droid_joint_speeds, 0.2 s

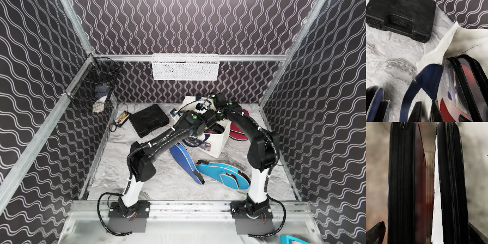R joints 20 115 104 -52 -22 -34, 439 -81 155, 26 50 -83, 86 -51 -4, 88. L joints -52 119 123 -83 -44 -99, 356 40 234, 63 33 -71, 67 -68 29, 11. Camera -123 38 883, 62 0 -79, 0 -100 0

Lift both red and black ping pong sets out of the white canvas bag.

[-0.01, 0.01, -0.11, 0.13, -0.02, 0.00, 0.06, 0.00, 0.00, 0.00, 0.00, 0.00, 0.00, 0.94]
